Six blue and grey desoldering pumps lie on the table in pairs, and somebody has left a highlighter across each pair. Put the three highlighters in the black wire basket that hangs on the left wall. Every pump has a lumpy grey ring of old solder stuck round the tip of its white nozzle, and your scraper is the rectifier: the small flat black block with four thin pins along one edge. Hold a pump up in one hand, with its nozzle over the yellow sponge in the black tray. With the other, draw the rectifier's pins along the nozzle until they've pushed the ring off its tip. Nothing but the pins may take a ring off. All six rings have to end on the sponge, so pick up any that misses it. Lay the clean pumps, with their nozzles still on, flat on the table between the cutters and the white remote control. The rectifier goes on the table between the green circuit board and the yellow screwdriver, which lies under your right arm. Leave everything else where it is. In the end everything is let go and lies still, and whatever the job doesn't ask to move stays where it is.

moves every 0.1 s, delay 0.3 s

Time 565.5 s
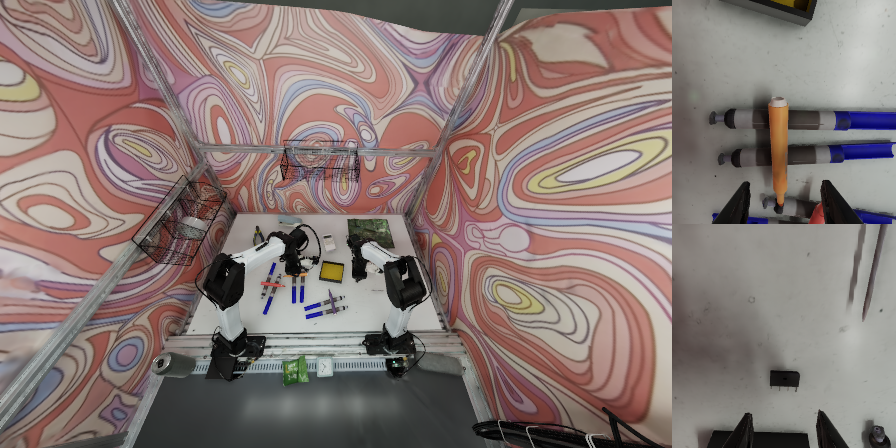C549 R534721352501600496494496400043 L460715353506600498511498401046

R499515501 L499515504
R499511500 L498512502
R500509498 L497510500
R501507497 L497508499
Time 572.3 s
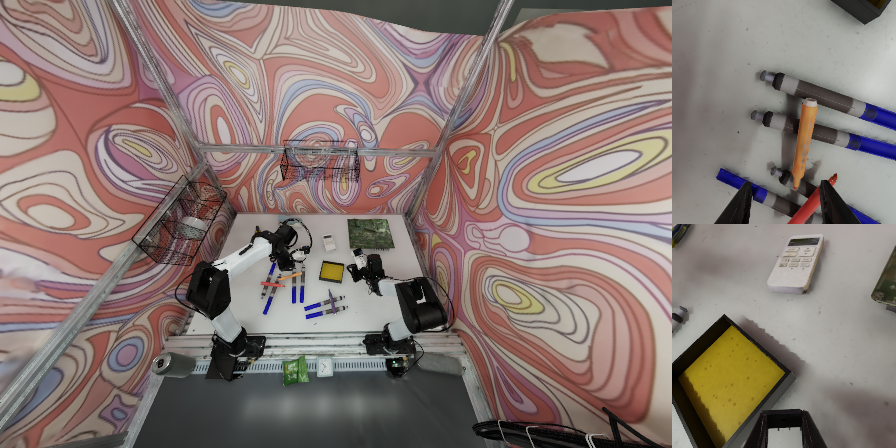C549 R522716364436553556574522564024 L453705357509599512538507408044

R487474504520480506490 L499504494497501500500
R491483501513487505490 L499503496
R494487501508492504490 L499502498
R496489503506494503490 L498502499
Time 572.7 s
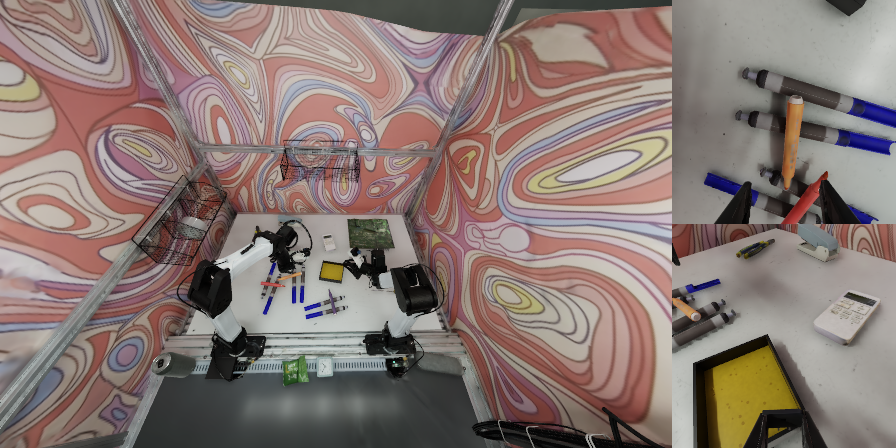C549 R516709366418536544550506587024 L453707354510599506536502407044

R497490503505496503490 L498502499
R498490504504496503490 L498502499
R499492504504497503490 L499502499
R499495503502498502490
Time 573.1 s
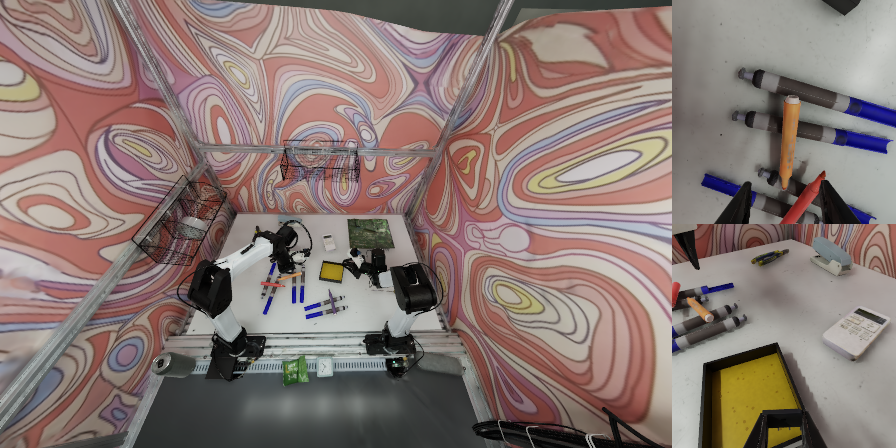C549 R515708366416533542546504589024 L453707354510599505536501407044

R499498501
hold
hold
hold
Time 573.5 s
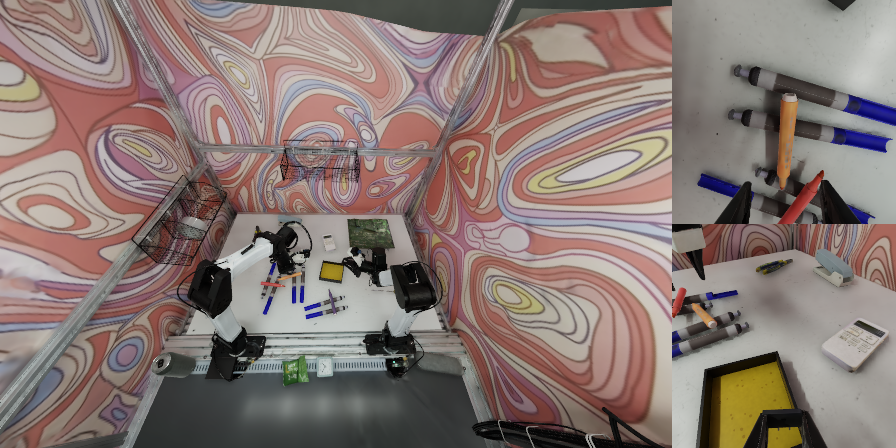C549 R515706367414530541544503590024 L453707354510599505536501407044

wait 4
L499507501499501501500
L499515500498502502500
L498525499497504503500
L498531499497506504500
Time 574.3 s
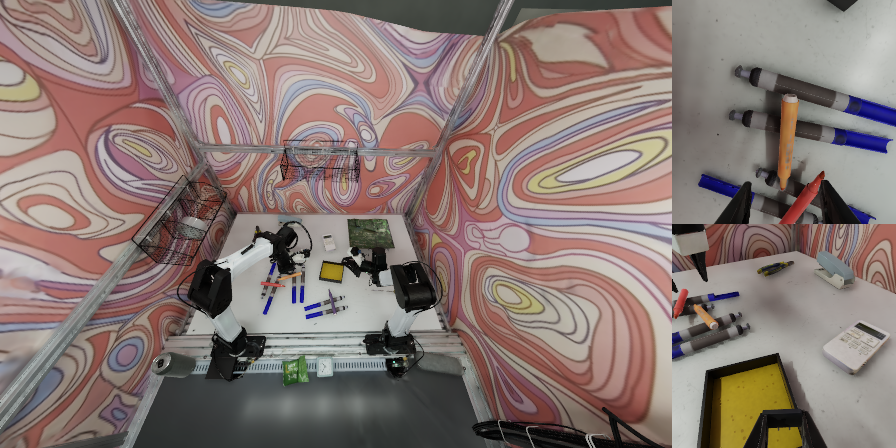C549 R515706367414530541544502590024 L453708354510599505536501407044

L498531500498506503500
L499528502500506503500
L500522503501504502500
L501517504501503501500
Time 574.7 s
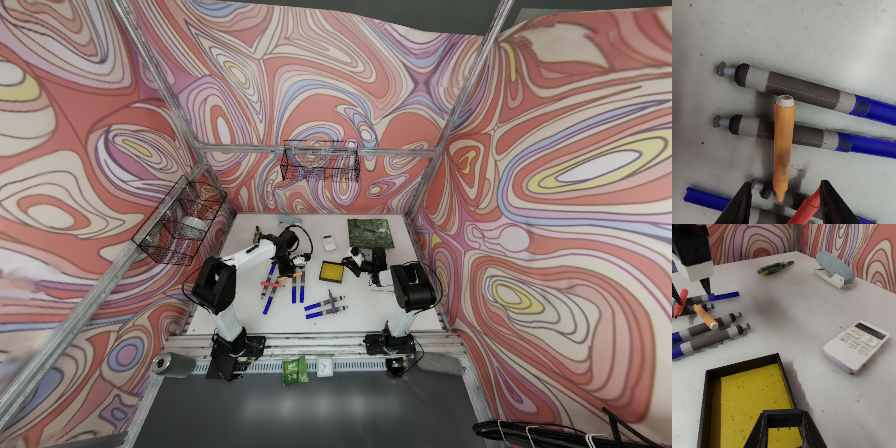C549 R515706367414530541544502590024 L452717352507600500532498405044

L501512504
L501509503
L500506501
L499504500
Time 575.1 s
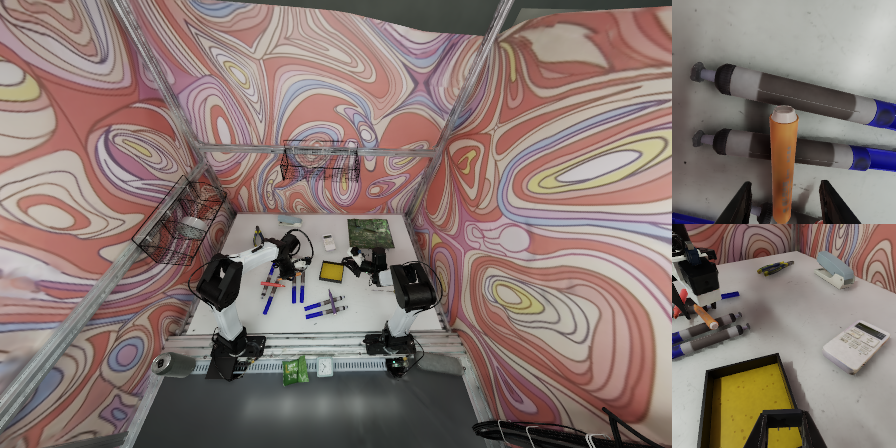C549 R515706367414530541544502590024 L452722353507600500531498405044

L499503499
L499503499
L499503499
L499503499
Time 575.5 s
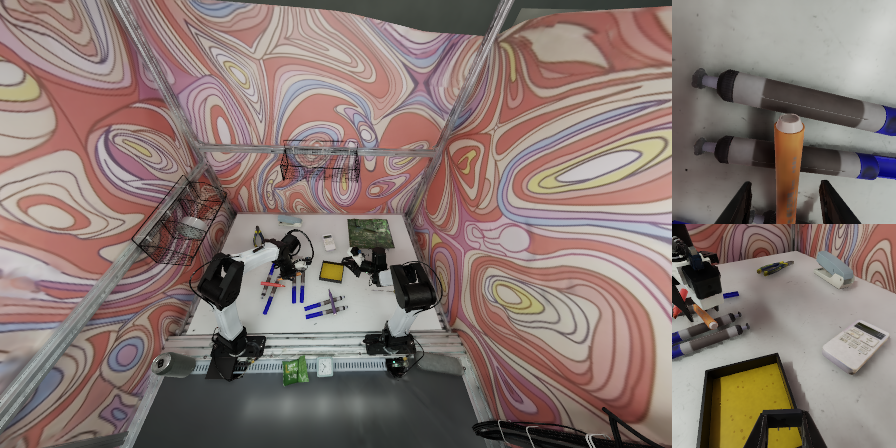C549 R515706367414530541544502590024 L452722353507600501531499405044

L499502499
hold
L499500499500500501460
L500500499500500501460
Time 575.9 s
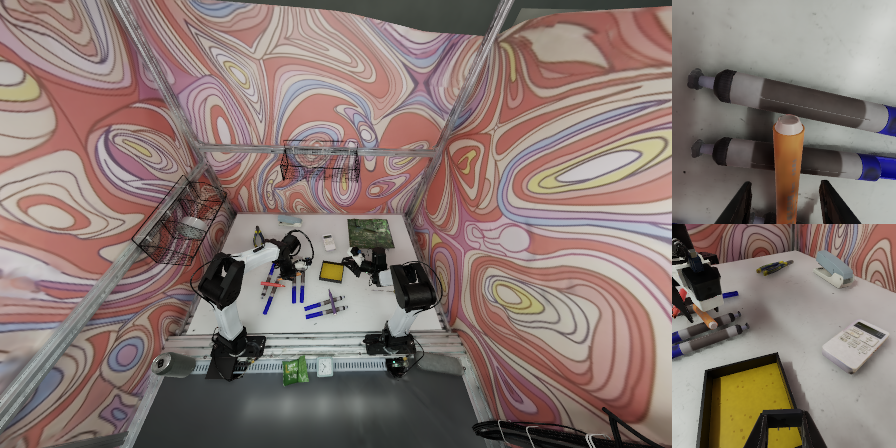C549 R515706367414530541544502590024 L452723353506600500530499404044

L500500499500500500477
L500500499500500500487
L499500500500500500487
L500499500500500500487
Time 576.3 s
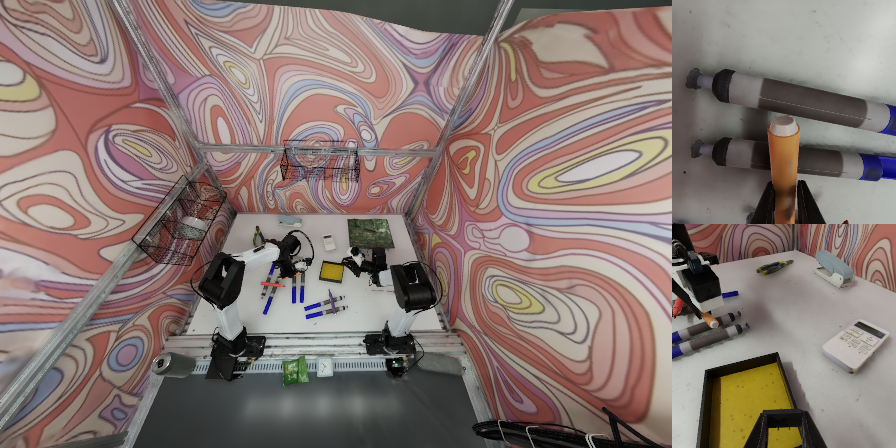C549 R515706367414530541544503590024 L452723353506600501529499404014

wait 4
R502504499500502499490 L499483500
R503508498500505499490 L499467501501499500490
R503508497500504499490 L489448502508490499490
R503507496500503499490 L480433504516480497490
R502504497 L466425503524468496490
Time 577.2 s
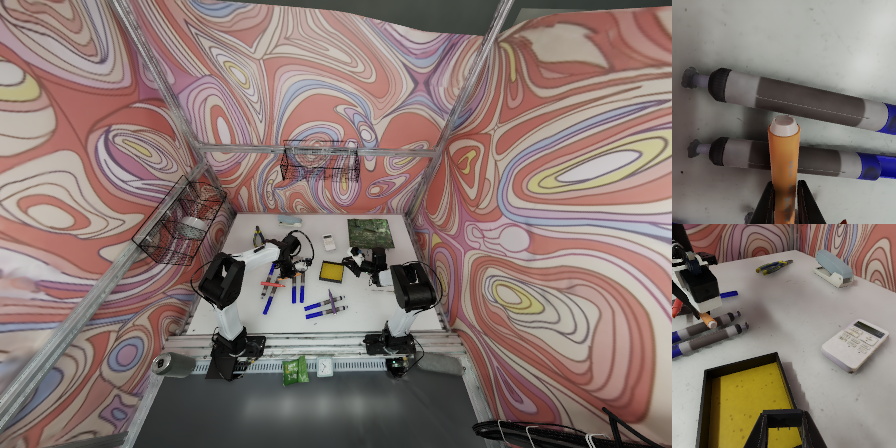C549 R516707368415531543546502589024 L452721353505600500529498404014

R501502497 L455428502528459496490
R501502496 L448436501529453496490
R501502496 L447439504530451496490
R500502496 L447438507532449496490
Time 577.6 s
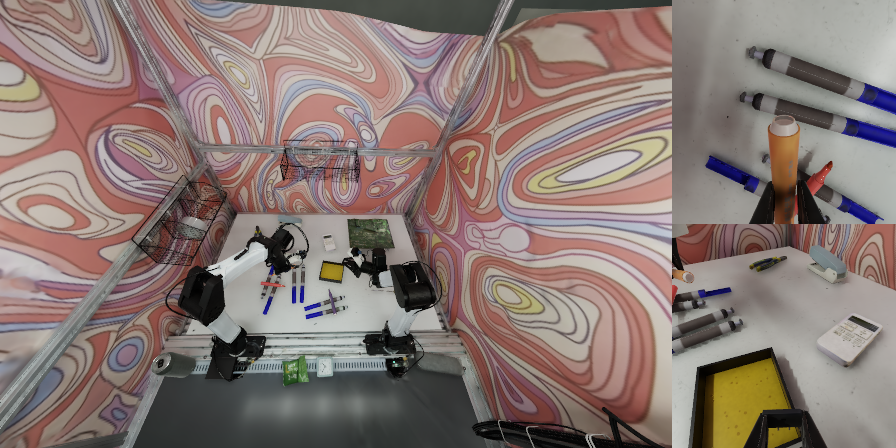C549 R516708368416531545547502588024 L443699352506597524553518417014

R500501498 L446436509534448495490
L444435507535448495490
L442433506536447495490
L440431506536447495490
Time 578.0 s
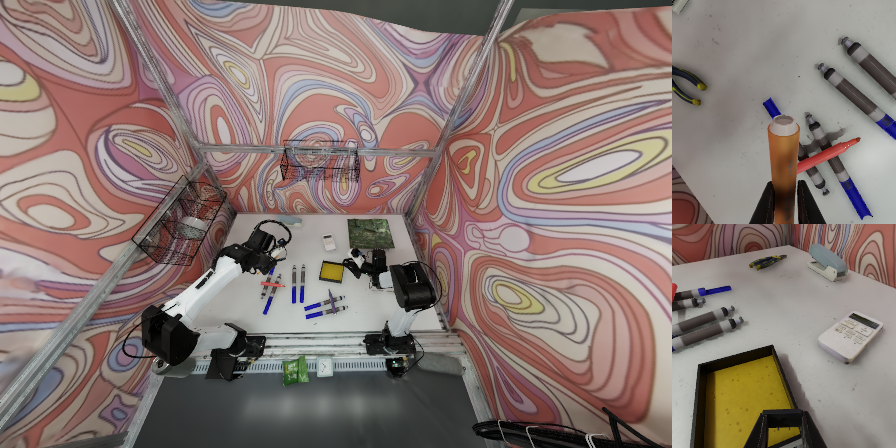C549 R517709367416531545548501588024 L429681353491585551583535456014

L440425506538446495490
L438420504541446495490
L438419501542447495490
L437420497542446496490
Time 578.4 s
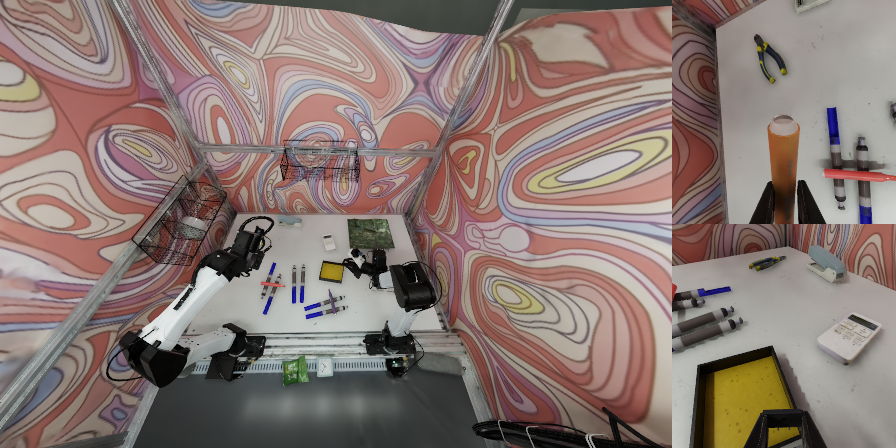C549 R517708367416531545548501588024 L413664354464568564592539510014

L438421496541447496490
L445431495536452498490
L451441492532458498490
L463456489525468500490
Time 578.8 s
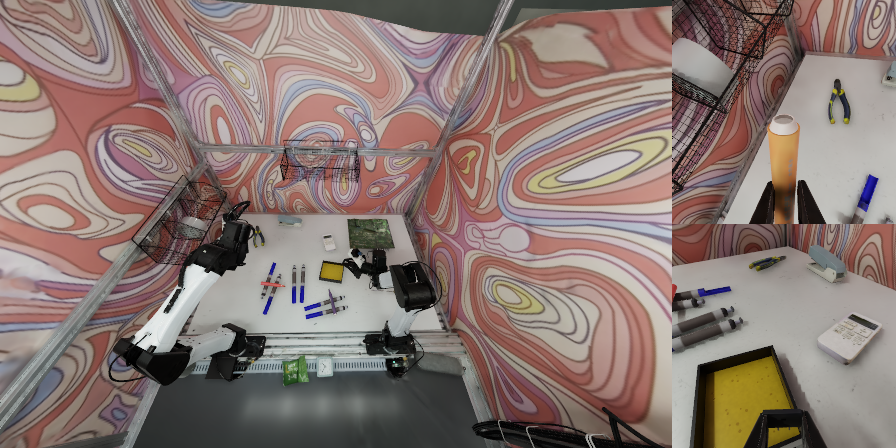C549 R517708367416531545548501588024 L397643356436548560575523563014

L472465489520476500490
L482476489514484501490
L488482491511489502490
L491487492508492502490
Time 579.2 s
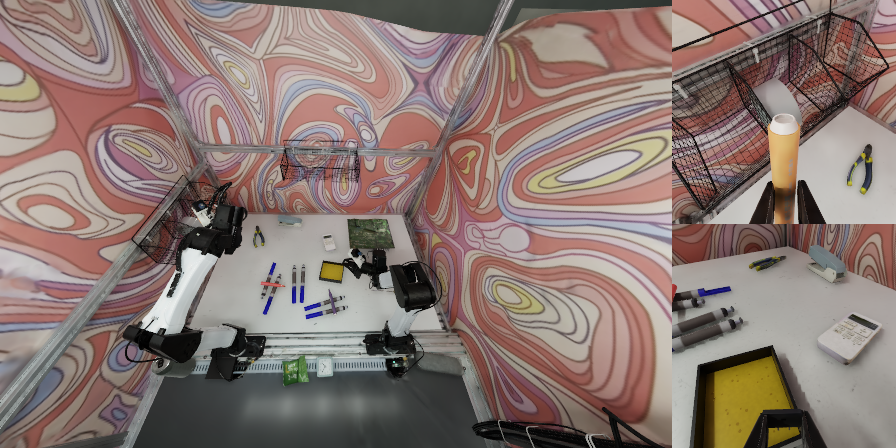C549 R517708367416531545548501588024 L388632356421539548555508583014

L493488494506494502490
L493488495506495502490
L494488496505495502490
L495489496505496502490
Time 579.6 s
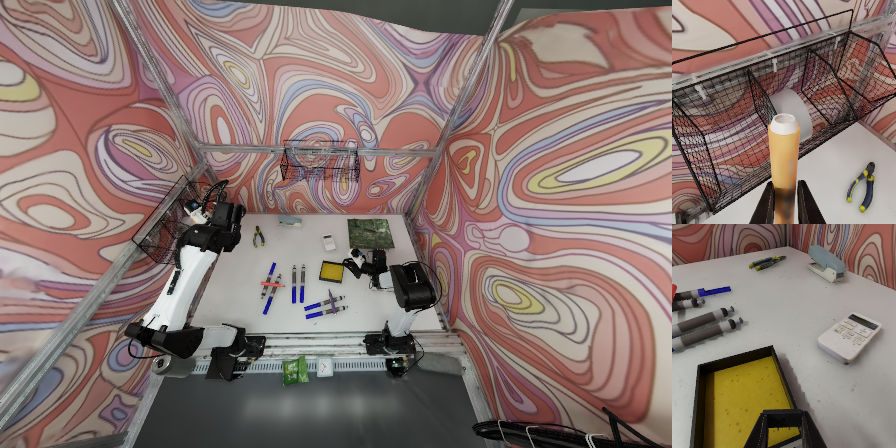C549 R517708367416531545548501588024 L386631355419537545550504587014

L496491497504497501490
L498497499
L499498499
hold
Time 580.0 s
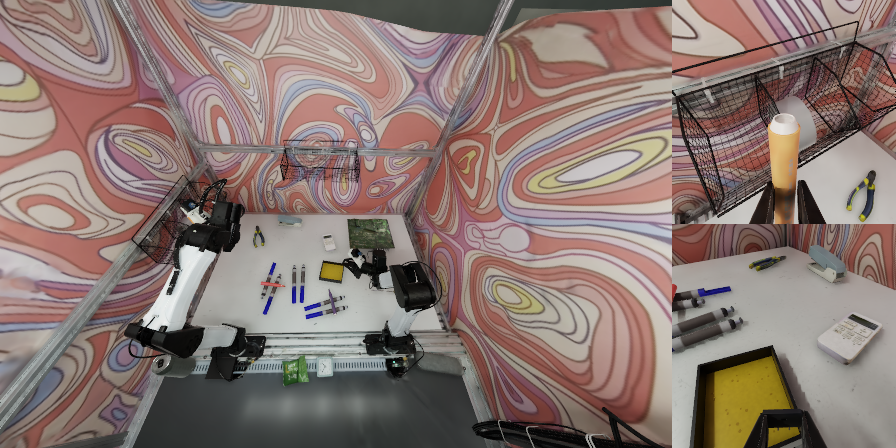C549 R517708367416531545548501588024 L385628354416534543547502588014

hold
hold
hold
L481500501500493499490
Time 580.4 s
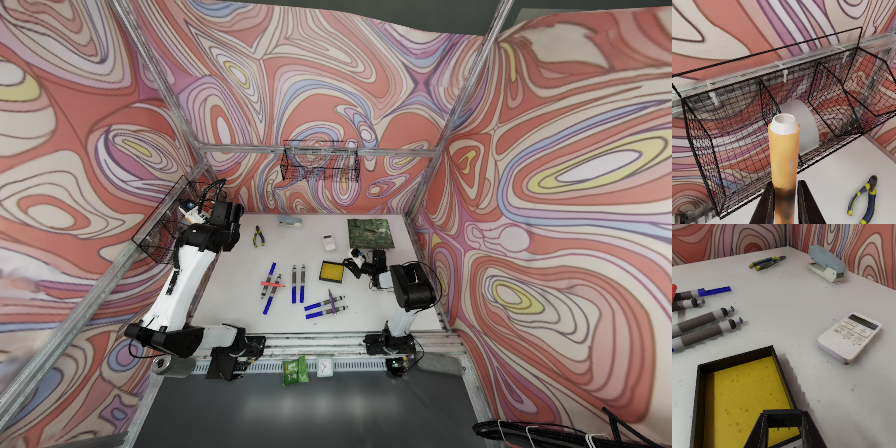C549 R517708367416531545548501588024 L384628354416533543546501589014

L461501502499485498490
L441502504499477497490
L436505507498475496490
L442513508497477493490
L450518506498480491490
L471530504498488488490
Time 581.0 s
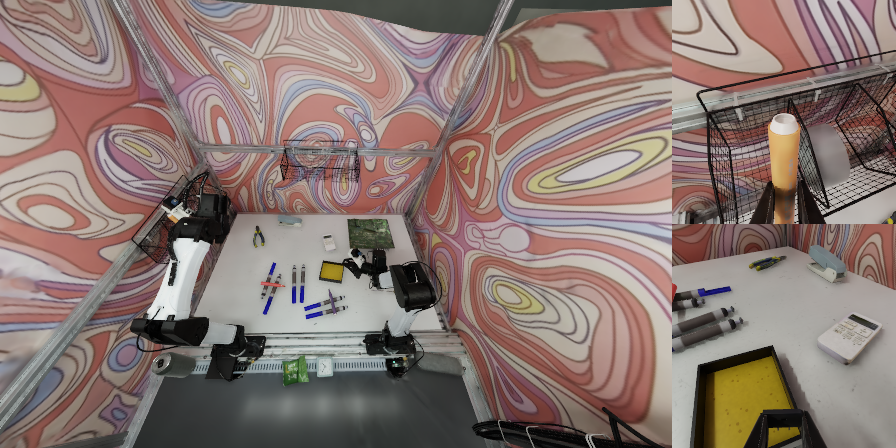C549 R516708367416531545548501588024 L366626353408533521522500597014

L487539501498493486490
L499545500498497484490
L502548501498497484490
L502549502497497484490
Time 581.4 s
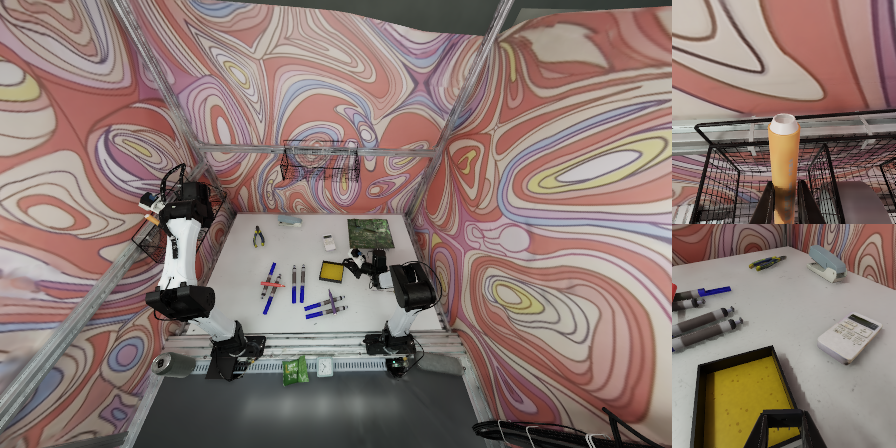C549 R516708367416531545548501588024 L351631354408539501501499600014

L501547502497498485490
L502538502497499487490
L503530501497500490490
L504522501498500492490
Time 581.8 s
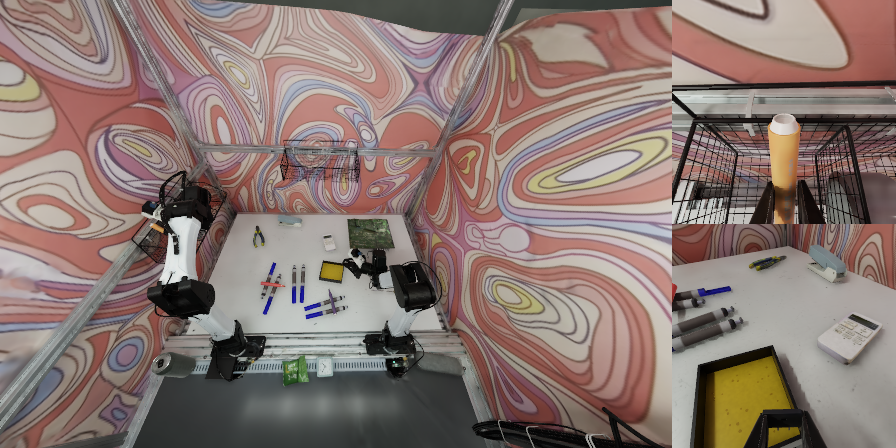C549 R516709367416531545548501588024 L351641354413550498497499600014

L504519501497501494490
L504517501497501494490
L503516501496501495490
L503515501496501495490
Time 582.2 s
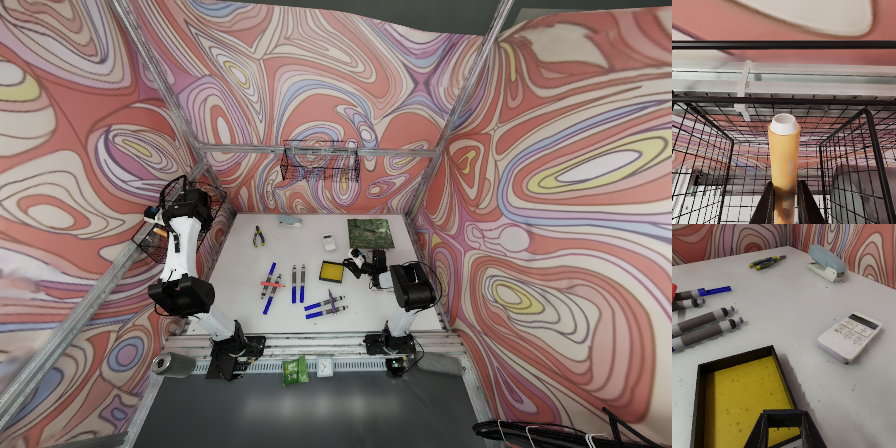C549 R516709367416531545548501588024 L351644354415553498496498600014

L503514501496501495490
L503513500496501496490
L502509500497501497490
L501505499
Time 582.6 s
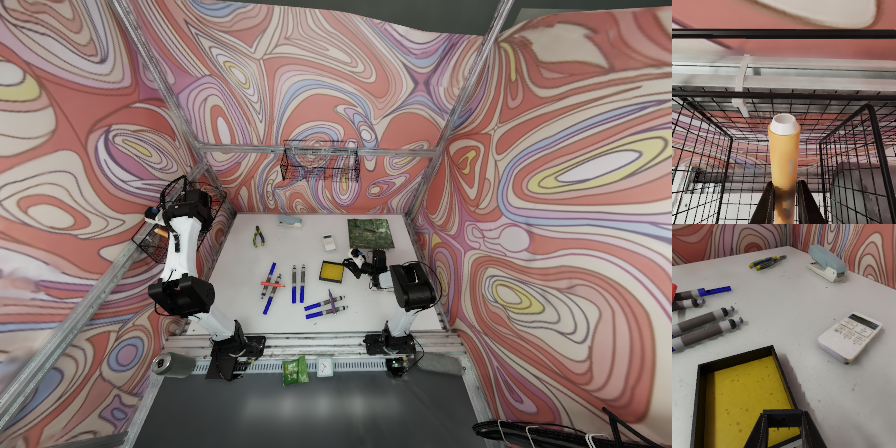C549 R516709367416531545548501588024 L351646354416555497496499600014

hold
hold
hold
hold
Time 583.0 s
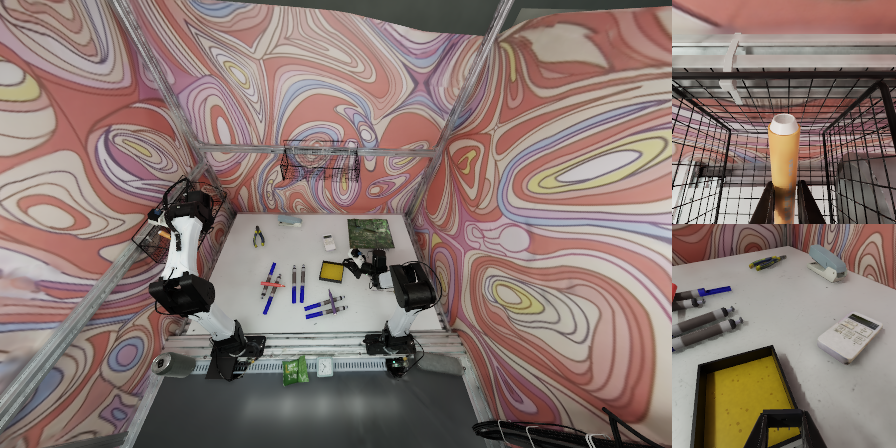C549 R516709367416531545548501588024 L352648354418557496497501600014

L500498500501500501514
L500498500501500501511
L500498500501500501509
L500497500
L510485501501505505500
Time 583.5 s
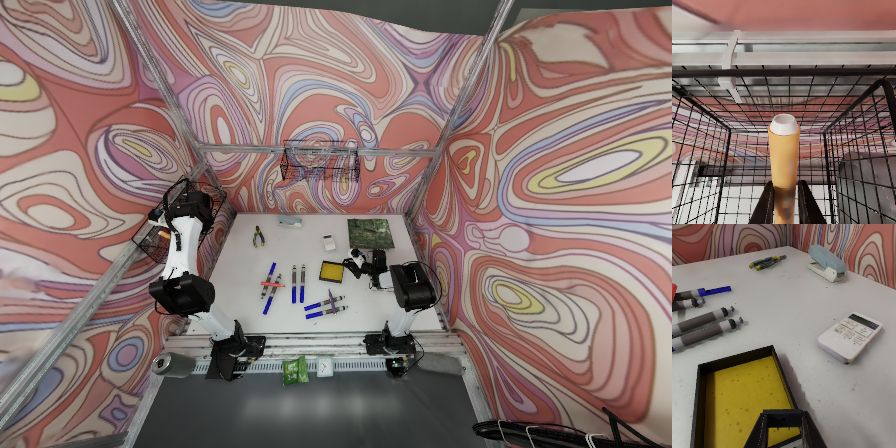C549 R516709367416531545548501588024 L352649354418557496497502600025

L519472502502509509500
L534462501502516512500
L544456499503521514500
L557466496502527510500
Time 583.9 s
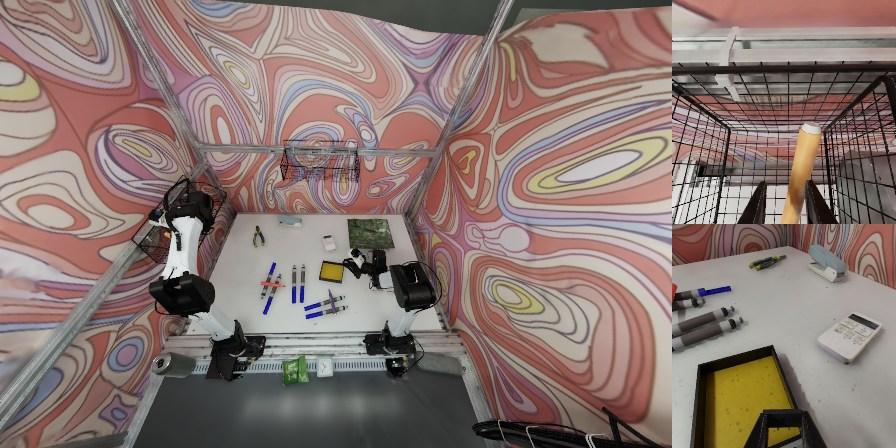C549 R516709367416531545548501588024 L354648355417556498500502600025

L566478496501531506500
L568498497499529500500
L566512498498524495500
L556534496495513486520
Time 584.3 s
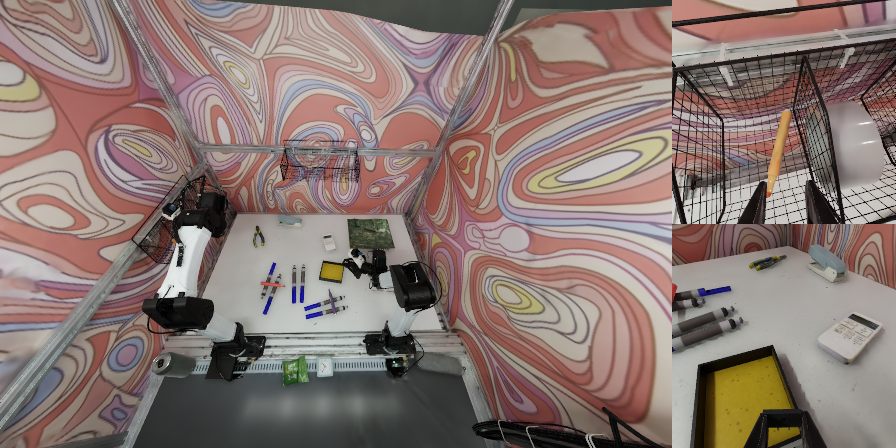C549 R516709367416531545548501588024 L373639355417550525528500596025

L550553493493503479520
L543568487490494474511
L542578485489488471500
L543582484488486468500
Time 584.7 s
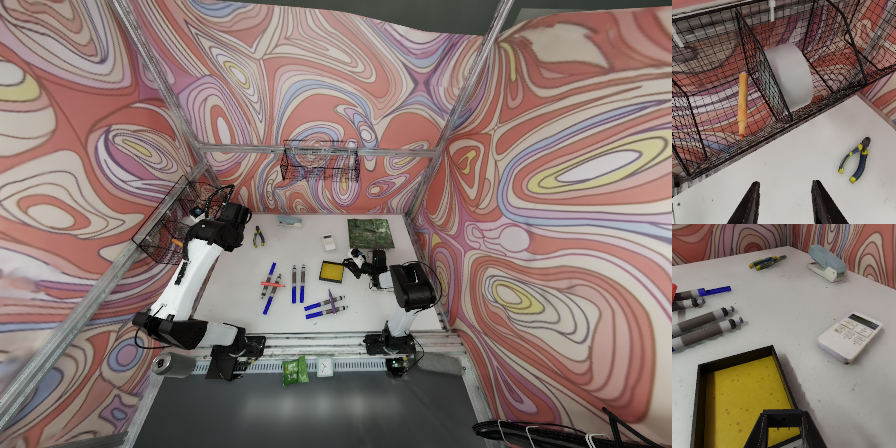C549 R516709367416531545548501588024 L394647354430559540548498588044

L544581483489484467500
L545579484490484466500
L548578486491484466500
L551578488491484466500
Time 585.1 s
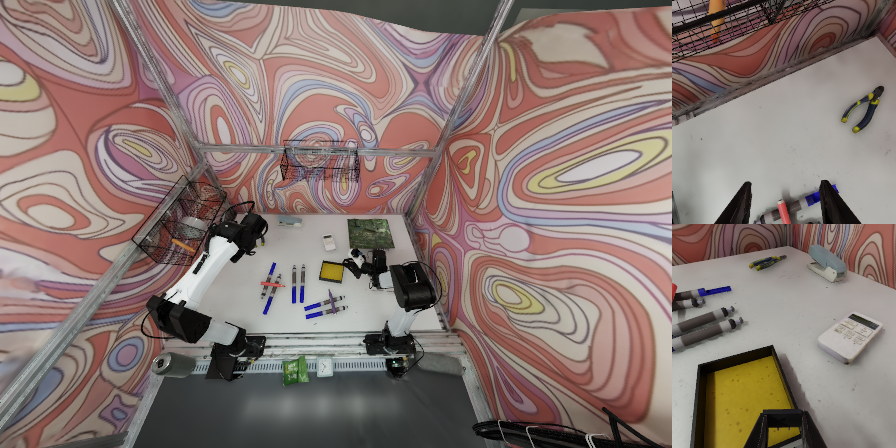C549 R516709367416531545548501588024 L403669350443578525538499592044

L552577489491484465500
L549568492492486468500
L544557494493488471500
L536540498496491478500
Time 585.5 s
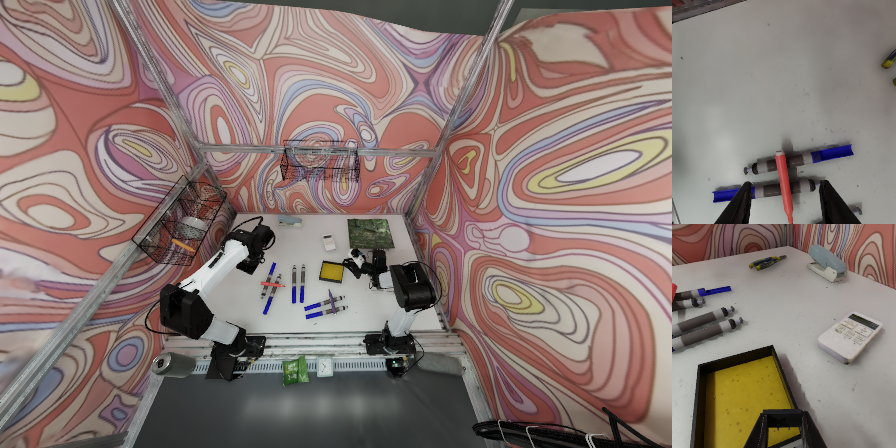C549 R516709367416531545548501588024 L416696345469595507521500598044

L528528499497493483500
L519516500498495488500
L513509499498496492500
L508505497497497495500
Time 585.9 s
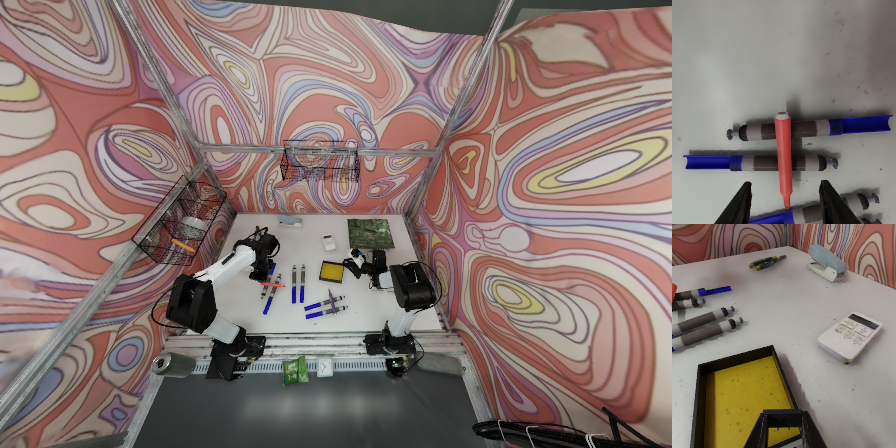C549 R516709367416531545548501588024 L425708344486599502514500599044

L505504495496498497500
L503504494496498498500
L503504494496498498500
L502503494497498499500
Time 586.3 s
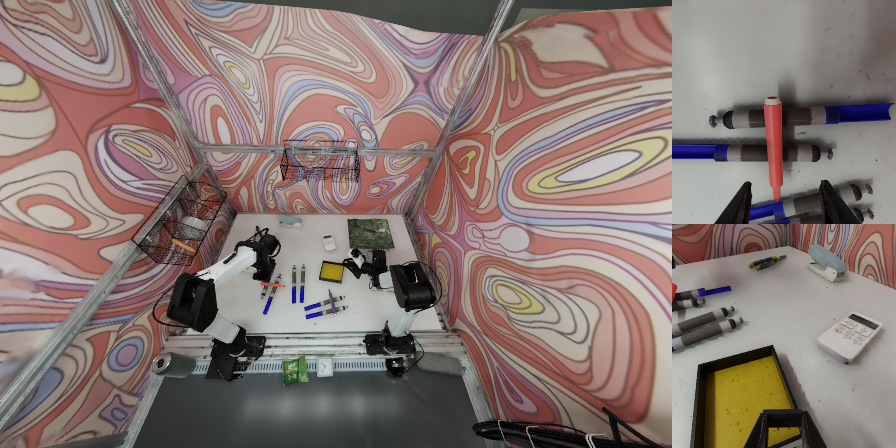C549 R516709367416531545548501588024 L427710345491600503512498599044

L501502495497499499500
L500501496
L499501496
L499500497
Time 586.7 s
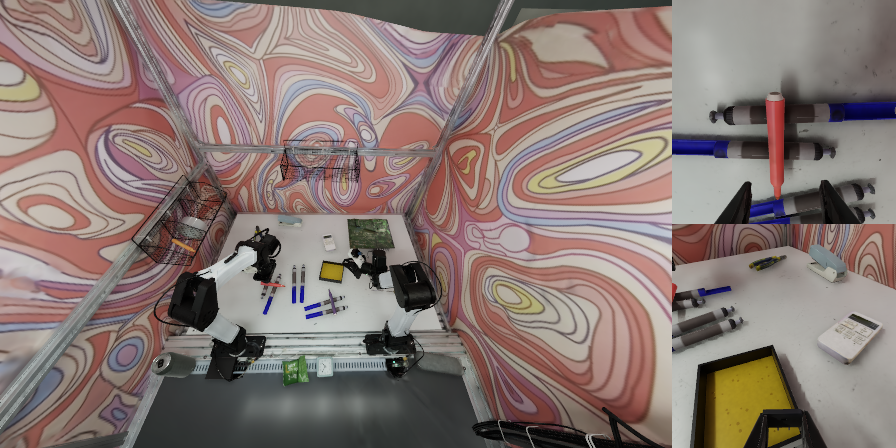C549 R516709367416531545548501588024 L428710344493600501511500599044

hold
hold
hold
hold
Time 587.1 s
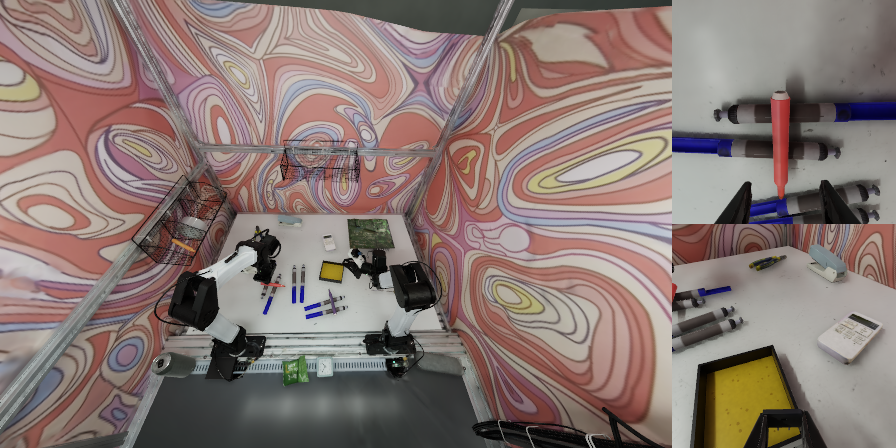C549 R516709367416531545548501588024 L428711343493600499511501599044

hold
L499508500
L499517500
L499526501
L500529505
L502525508503500500500
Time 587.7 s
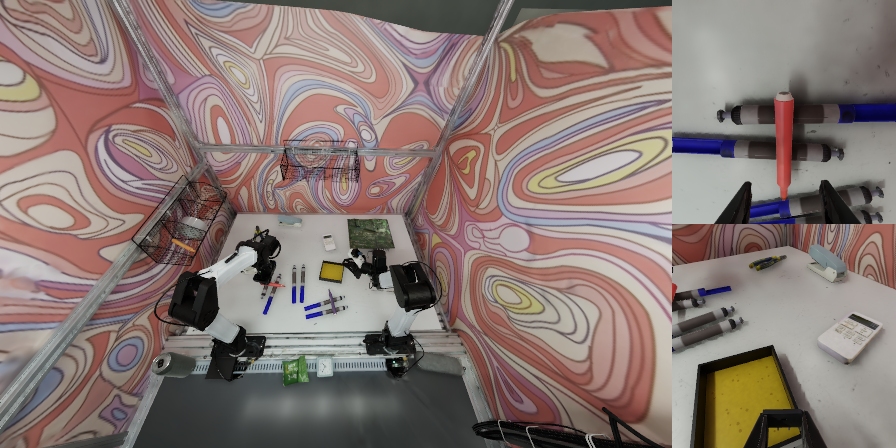C549 R516709367416531545548501588024 L427714341493600497510504599044

L503519510504500499500
L503512511505501499500
L503509509505500499500
L502505507504501499500
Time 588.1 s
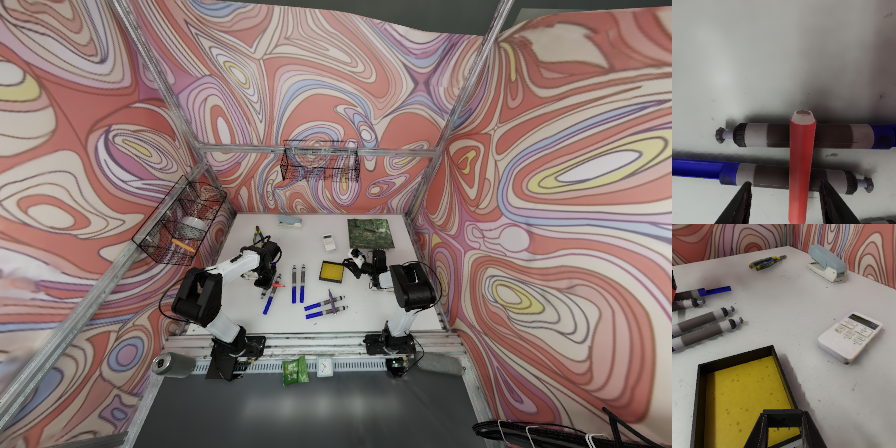C549 R516709367416531545548501588024 L427721341492600495510505599044

L502503507
L502501506
L501501505
L501501505
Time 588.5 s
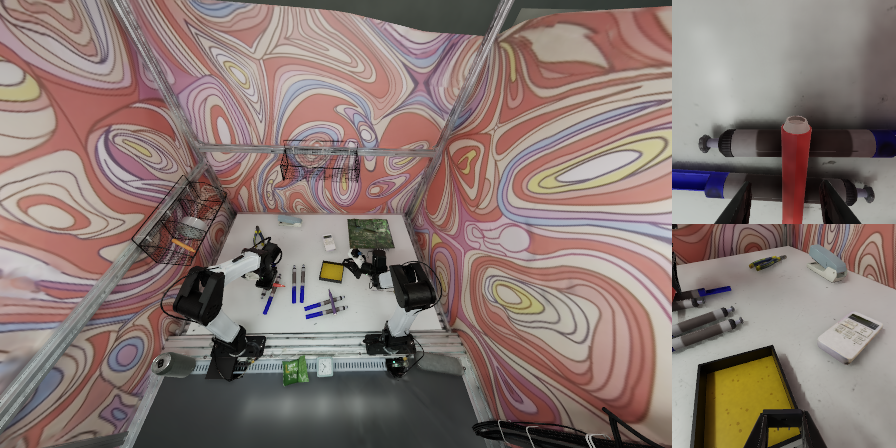C549 R516709367416531545548502588024 L427723342493600498510503599044

L501501504
L501501503
L501501502
L500501501500500501460
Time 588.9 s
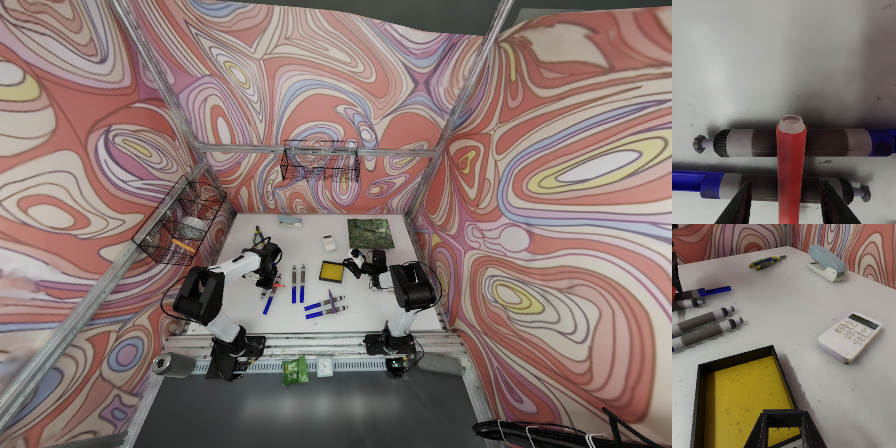C549 R516709367416531545548502588024 L427723342493600499510502599044

L500500501500500501460
L500500500500500501477
L500500500500500501487
L499500500500500501487
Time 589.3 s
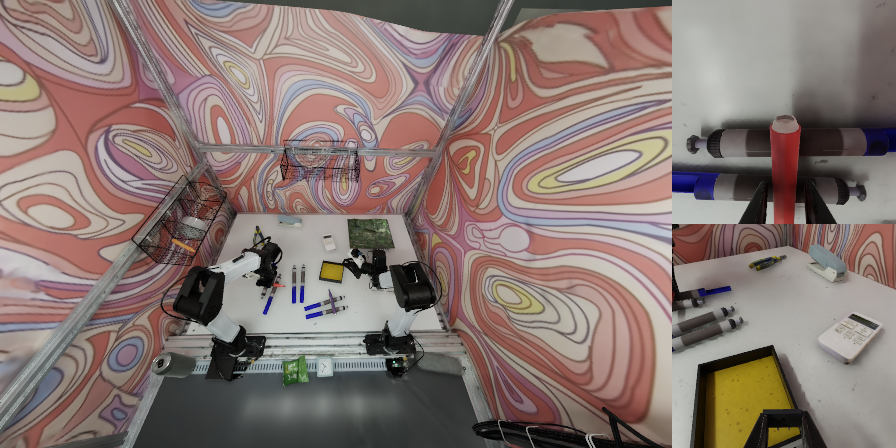C549 R516709367416531545548502588024 L427723343494600500510501599014

L499500500500500501487
hold
hold
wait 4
L499482501
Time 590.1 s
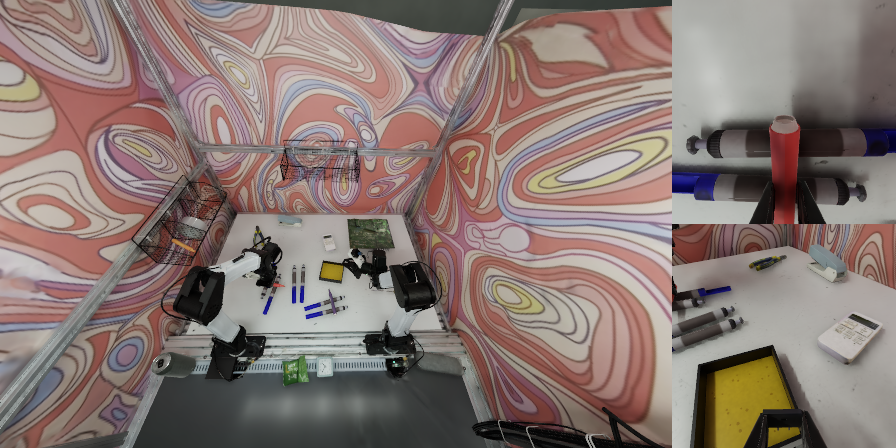C549 R516709367416531545548502588024 L427723343493600500510501599014

L498465501
L489443503502502507490
L480428504505504513490
L467419502507506522490
L458417499507508528490
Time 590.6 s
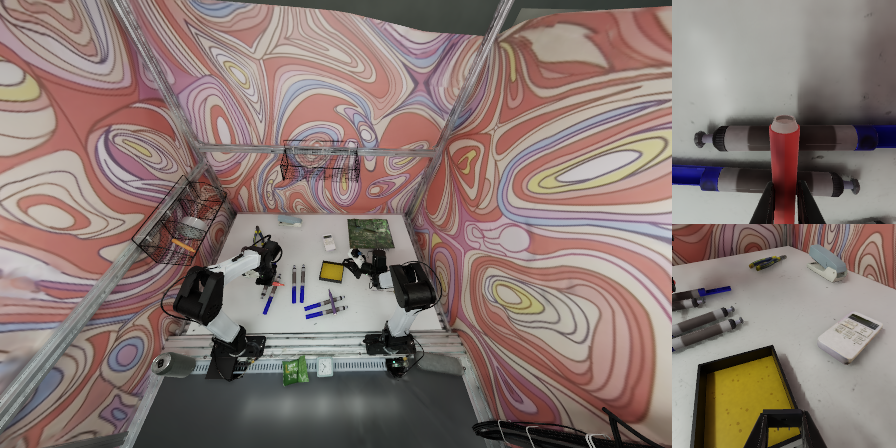C549 R516709367416531545548502588024 L427717345491600500510501599014

L452417497506510532490
L448417497506510534490
L447415498507511535490
L447413499507511535490
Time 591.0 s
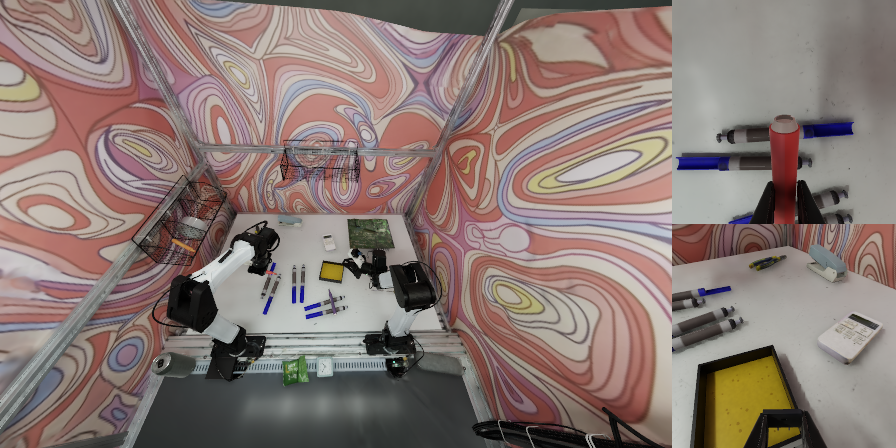C549 R516709367416531545548502588024 L418693349470595510515494599014

L447412500508511535490
L447410501509510536490
L446409501509510537490
L446408502509510537490
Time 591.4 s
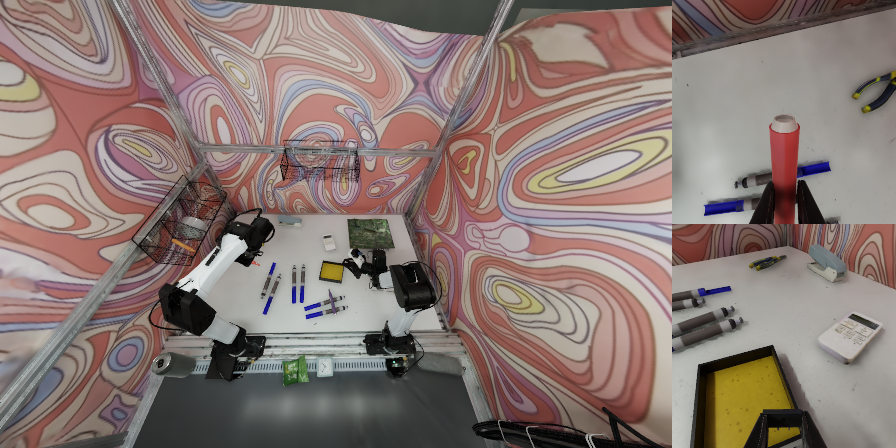C549 R516709367416531545548502588024 L405670352444580522528493596014

L445411502508507535490
L444414503509504533490
L437430499507494525490
L431445496505485519490
